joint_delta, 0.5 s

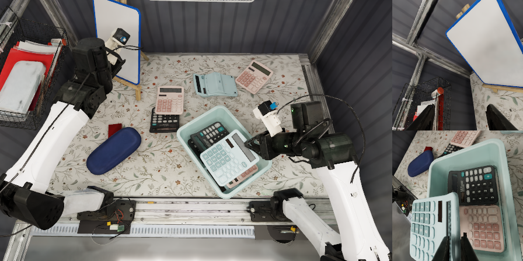R joints 11 47 60 -70 -35 -3, 157 -172 243, 31 66 -69, 51 -73 -46, 11. L joints -18 74 76 -21 -35 44, 403 279 365, 91 31 -28, -3 -63 -78, 58. Camera -126 -18 870, 46 1 -89, 1 -100 0

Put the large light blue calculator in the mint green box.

R500505498519500504489 L500500500500500500501
